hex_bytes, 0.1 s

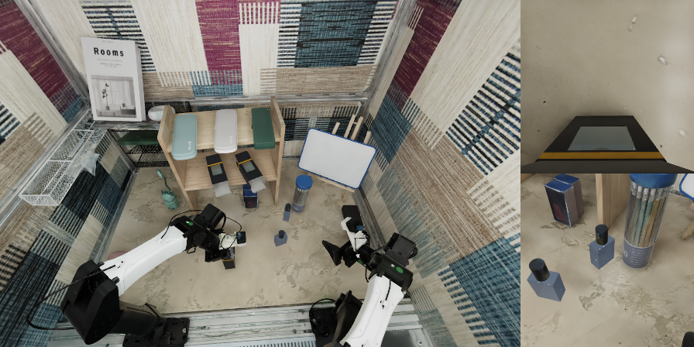R 249 691 308, -52 41 75, 82 0 58, 92. L -123 797 295, 40 91 5, 12 0 -99, 35. Camera 900, 0 77 64, 100 0 0

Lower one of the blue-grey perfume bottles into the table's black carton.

8008008008008008000048018057F37FB7FB7FEA0A
